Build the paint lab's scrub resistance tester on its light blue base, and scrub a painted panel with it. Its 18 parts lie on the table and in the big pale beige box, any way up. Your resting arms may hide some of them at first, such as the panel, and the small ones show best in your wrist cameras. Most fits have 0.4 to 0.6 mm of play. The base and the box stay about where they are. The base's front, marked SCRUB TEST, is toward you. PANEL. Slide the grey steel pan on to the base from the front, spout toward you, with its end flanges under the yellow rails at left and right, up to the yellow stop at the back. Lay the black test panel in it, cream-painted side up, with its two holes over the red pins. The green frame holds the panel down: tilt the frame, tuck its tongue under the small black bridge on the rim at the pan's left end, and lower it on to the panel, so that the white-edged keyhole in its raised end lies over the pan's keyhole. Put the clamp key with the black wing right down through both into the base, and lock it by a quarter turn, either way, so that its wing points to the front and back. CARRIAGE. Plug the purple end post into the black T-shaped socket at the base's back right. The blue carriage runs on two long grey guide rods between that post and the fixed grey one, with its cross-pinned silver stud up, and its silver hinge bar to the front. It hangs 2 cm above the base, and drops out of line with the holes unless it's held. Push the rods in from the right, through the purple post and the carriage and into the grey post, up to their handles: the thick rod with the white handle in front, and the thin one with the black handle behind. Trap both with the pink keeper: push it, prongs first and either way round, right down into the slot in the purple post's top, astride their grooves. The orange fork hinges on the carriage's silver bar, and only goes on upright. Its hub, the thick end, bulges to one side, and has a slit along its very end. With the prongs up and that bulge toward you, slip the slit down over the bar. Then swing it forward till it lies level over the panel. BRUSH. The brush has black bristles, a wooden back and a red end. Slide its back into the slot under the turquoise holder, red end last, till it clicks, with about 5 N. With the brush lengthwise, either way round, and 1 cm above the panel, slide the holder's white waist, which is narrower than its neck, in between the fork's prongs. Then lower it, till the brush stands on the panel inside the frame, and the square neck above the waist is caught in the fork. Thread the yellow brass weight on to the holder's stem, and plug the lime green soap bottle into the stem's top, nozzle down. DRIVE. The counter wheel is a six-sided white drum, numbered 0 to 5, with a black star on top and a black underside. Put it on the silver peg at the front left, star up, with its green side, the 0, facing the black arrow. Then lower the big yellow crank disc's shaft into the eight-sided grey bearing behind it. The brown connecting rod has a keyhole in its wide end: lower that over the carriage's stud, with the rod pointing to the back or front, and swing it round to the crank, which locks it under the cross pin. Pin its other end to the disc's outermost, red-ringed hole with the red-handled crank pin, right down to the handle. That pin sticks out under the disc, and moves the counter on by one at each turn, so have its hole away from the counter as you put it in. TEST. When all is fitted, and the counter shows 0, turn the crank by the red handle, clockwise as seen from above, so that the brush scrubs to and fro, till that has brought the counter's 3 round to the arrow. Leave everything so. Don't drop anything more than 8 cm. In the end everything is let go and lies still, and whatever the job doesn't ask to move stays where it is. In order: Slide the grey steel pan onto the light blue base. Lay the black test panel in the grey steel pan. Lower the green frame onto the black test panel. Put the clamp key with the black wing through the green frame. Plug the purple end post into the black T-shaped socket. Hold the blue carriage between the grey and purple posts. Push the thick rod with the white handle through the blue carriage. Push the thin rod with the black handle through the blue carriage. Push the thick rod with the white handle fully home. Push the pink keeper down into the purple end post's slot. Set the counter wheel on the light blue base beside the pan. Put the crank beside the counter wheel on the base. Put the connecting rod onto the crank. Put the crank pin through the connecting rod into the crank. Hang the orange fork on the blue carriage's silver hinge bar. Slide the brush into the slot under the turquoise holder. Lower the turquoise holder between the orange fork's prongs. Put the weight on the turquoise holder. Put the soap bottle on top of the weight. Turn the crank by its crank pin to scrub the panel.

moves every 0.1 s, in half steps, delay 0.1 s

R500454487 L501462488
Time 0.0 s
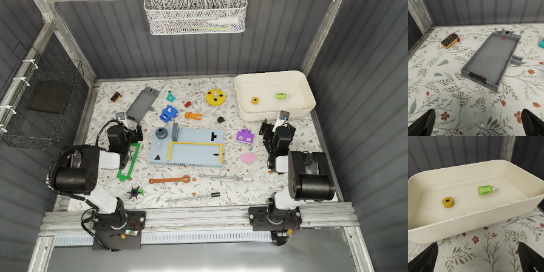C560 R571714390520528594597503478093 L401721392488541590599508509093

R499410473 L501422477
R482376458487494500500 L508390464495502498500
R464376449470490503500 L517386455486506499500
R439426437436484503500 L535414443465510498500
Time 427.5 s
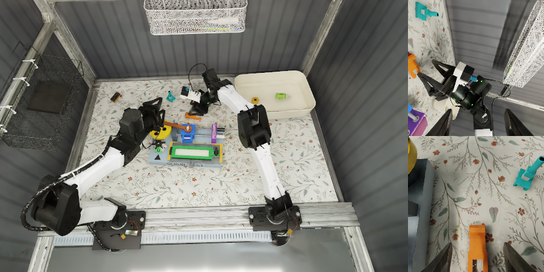C560 R473724417429570509512500599059 L448680388535519592495403522055

hold
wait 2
R489520501
R481536503
R478546505500498500500
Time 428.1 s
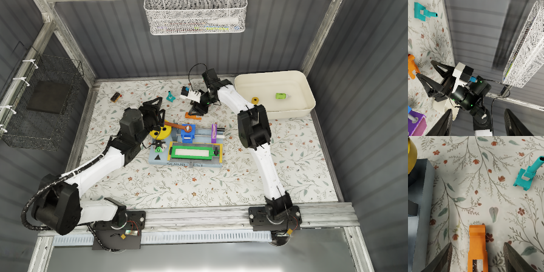C560 R472725417429570509512500599059 L448680389535519592495403522055

R474556502
R476550502
R477534503
R480522506
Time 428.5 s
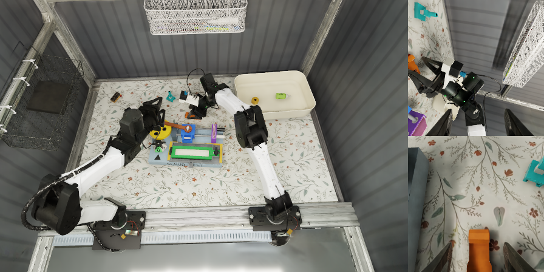C560 R470733417429571506511502599059 L448680389535519592495403522055

R483522507
R485526506
R486528503
R487528500
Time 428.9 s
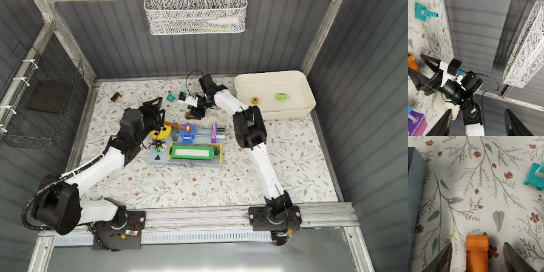C560 R469734417429570507510500599059 L448680388535519592495403522055

R486526503
R488522502
R490520503
R492514502
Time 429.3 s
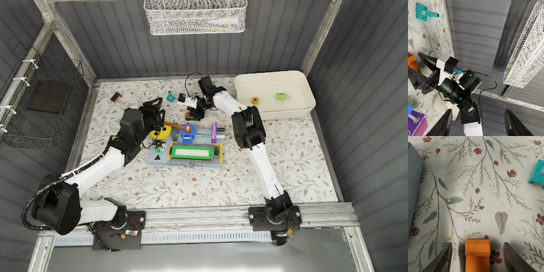C560 R468736417429570507510500599059 L448680388535519592495403522055

R492512502
R492512502
R494512501
R494512501
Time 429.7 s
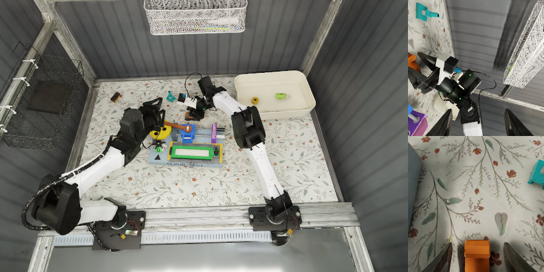C560 R467736418429570508511500599059 L448680388535519592495403522055

R497510499
R500508500499502498460
R503502501500502500460
R502502499500500500460
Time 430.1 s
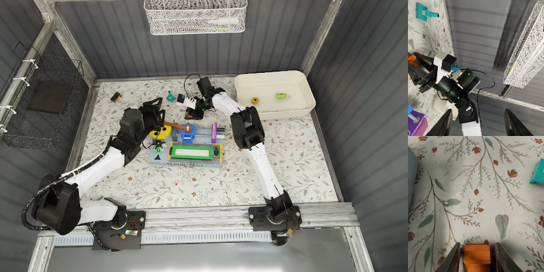C560 R467737418429570508512500599027 L448680388535519592495403522055

R502502499500500500473
R503502496499500498473
R503502496499500498473
R503502496
R503502496
R503502496
R503502496
R503502496
R503502496
R503502496
R503502496
R505490497 L506498499501502497515
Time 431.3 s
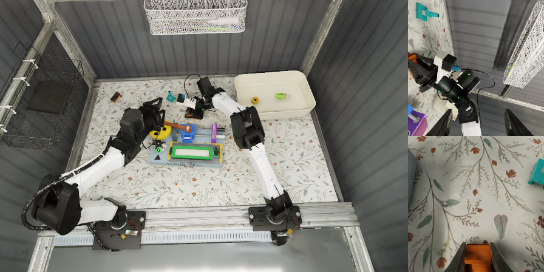C560 R467737418429570509512500599028 L448680388535519592495403522055

R509478495 L510496497501504497515
R514450501494522497490 L508496498501504497508
R519422506488544495490 L508496498
R518402513483572498490 L506496499
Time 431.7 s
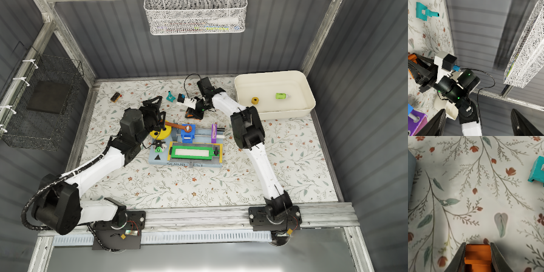C560 R468737417431571510516502599028 L448680388535520591496403523069

R510384522486590503490 L506496499
R501372531491604514490 L505496497
R498370539496612522490 L505496497
R498374539499610532490 L504496498
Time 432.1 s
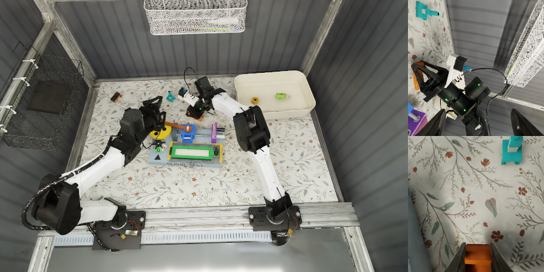C560 R471729416442577527554512584028 L449680388536520591496403523069

R502378538502606538490 L504496498
R504378532506600545490 L502496499
R504374529508596550490 L500496500
R502370526512592557490
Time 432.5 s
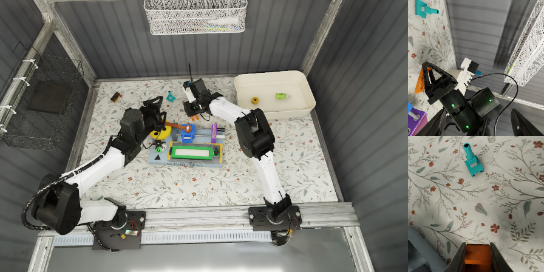C560 R471721416455573551587523544028 L449680388537519591495403523069

R501368527515590562490
R502368526518586568490
R504368525520584571490
R507370521520580576490
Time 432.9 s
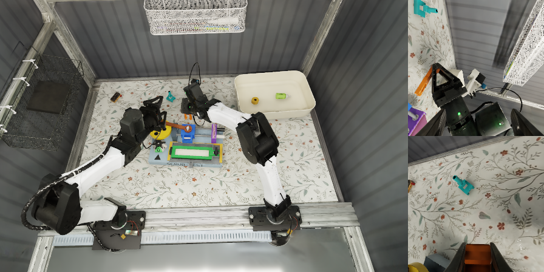C560 R471713415462565566591541512028 L449680388537519591495403522069

R507368521521578577490
R508368519523574581490
R508368516525572584490
R513372511524570587490
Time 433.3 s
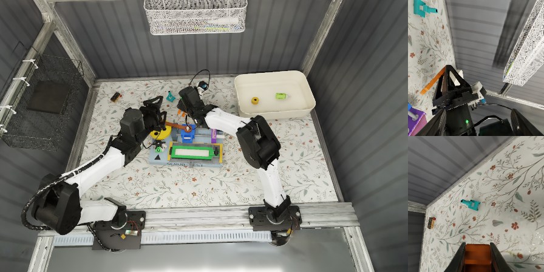C560 R470706415471553580574565484028 L449680388537519591495403522069

R515372510525568589490
R513376507525560584490
R511382503524554580490
R509394500522542567490
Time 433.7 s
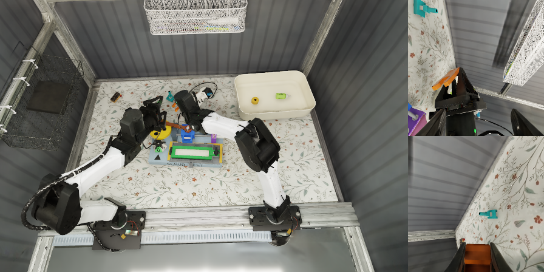C560 R469699414481540590542586470028 L449680388537519591495403522069

R509404500521534557490
R510414502520524542490
R508420502517518532490
R509428504515514524490
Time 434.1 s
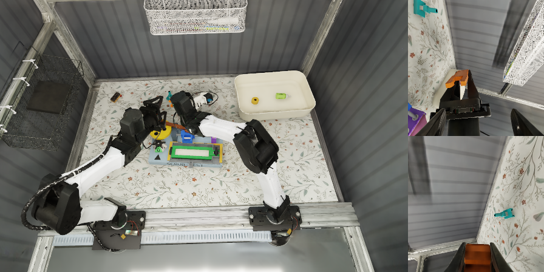C560 R469694414486533594518594470028 L449680388537519591495403522069

R508432502514510518490
R508434502514508513490
R506434503513506511490
R506436503513506511490
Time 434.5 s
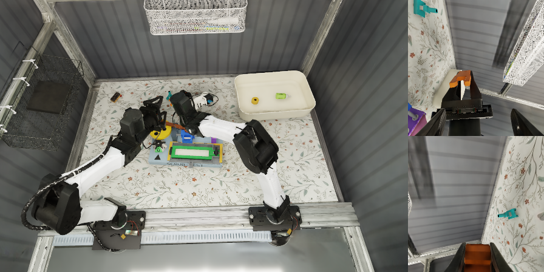C560 R469694414488531594514594470028 L449680388537519591495403522069

R505436502513504511490
R505438502513504511490
R503446501510502510490
R501466502507502505490
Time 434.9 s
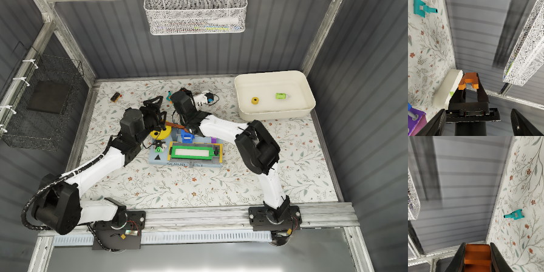C560 R470689414489528595511596474028 L449680388537519591495403522069

R497488504
R496500502
R496506502
R496510502
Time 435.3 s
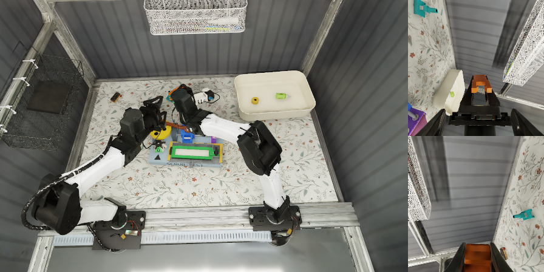C560 R470684414489524596508597476028 L449680388537519591495403522069

R498510501
R498510501
R498512501
R498512501
R498510501
R498510501
R498510501
R498510501
R498510501
R498510501
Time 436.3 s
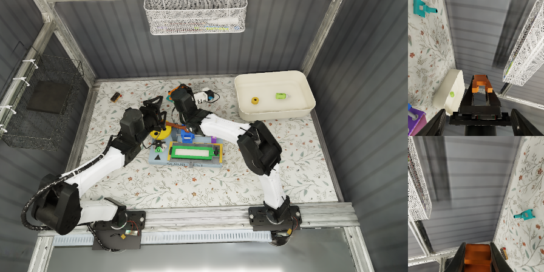C560 R470684414489524596508597477028 L449680388537519591495403522069

R498510501
R500506500
hold
hold
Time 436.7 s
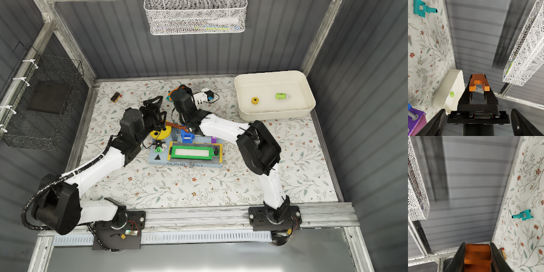C560 R470685414489525596509597476028 L449680388537519591495403522069

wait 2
L509504520
L515508537497502499500
L521510548
L524500549
L517486545
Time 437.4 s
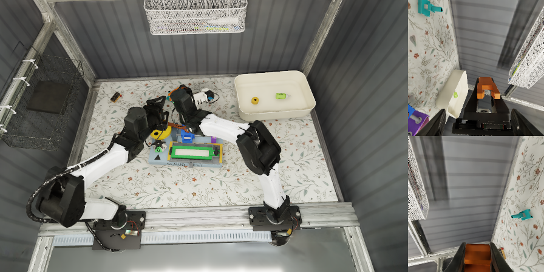C560 R469685414489525596509597476028 L452684392538523590496403526069

L513480541506500494500
L510482536505500497500
L508486532
L510486531
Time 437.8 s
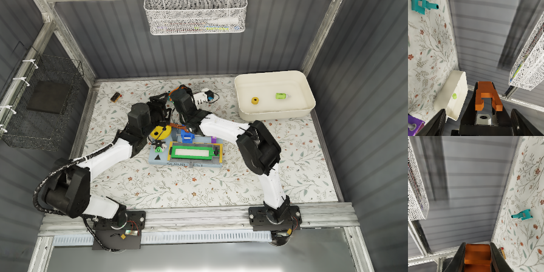C560 R469685414489525596509597476028 L453684396538522590496403525069

L509488529
L508490528
L508490528
L506488524
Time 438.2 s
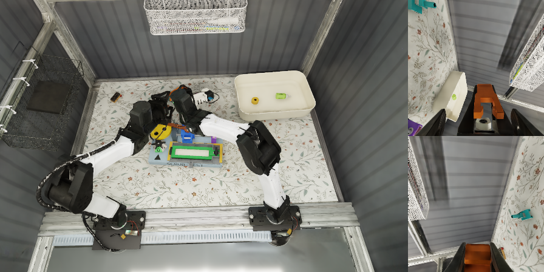C560 R469685414489525596509597476028 L455684398538522590496403525069

L504486520
L502486517
L501486515
L501486515
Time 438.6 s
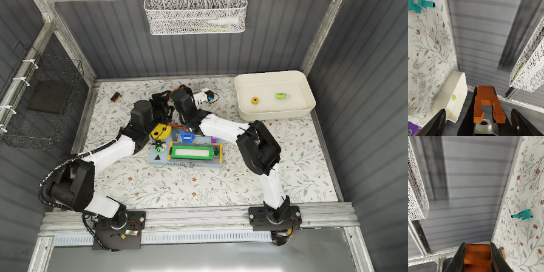C560 R469685414489525596509597476028 L455684399538522590496403525069

L500488513
L500494509
L500500504499500498460
L500502500499500498460
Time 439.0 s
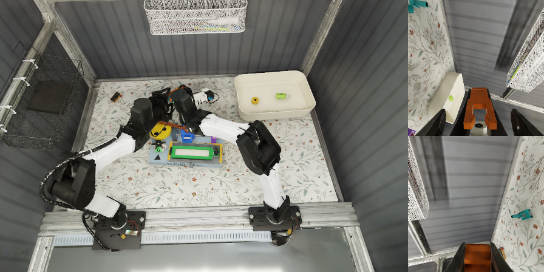C560 R469685414489525596509597476028 L455683401538520590495403524060

L500500500500500500460
L500502500500500500468
L500502500500500500469
L500502500500500500470
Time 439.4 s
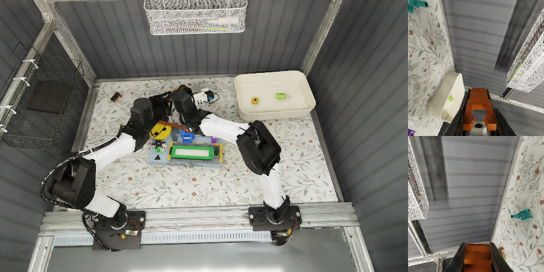C560 R469686414489525596509597476028 L455683401538520590495403523031

L500502500500500500469
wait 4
R500500500500500500528
R500500500500500500528
R500500500501500502524
hold
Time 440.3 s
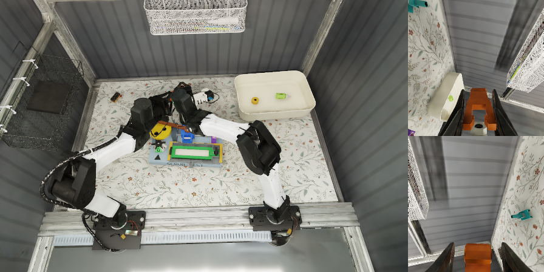C560 R469686414489525596509597476054 L455683401538520590495403523031

hold
hold
hold
hold
